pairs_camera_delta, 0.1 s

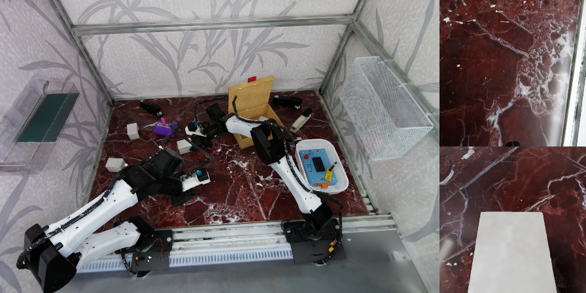R -132 -7 1042, -84 49 23, -30 -78 54, 44. L -88 162 791, 56 34 75, 26 79 -55, 0. Camera 872, -2 -57 -82

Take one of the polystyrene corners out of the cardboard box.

R: position x=-2 y=-4 z=-3 rotation rx=-0.1 ry=+0.0 rz=+0.7 grip=+23 | L: position x=+0 y=+0 z=+0
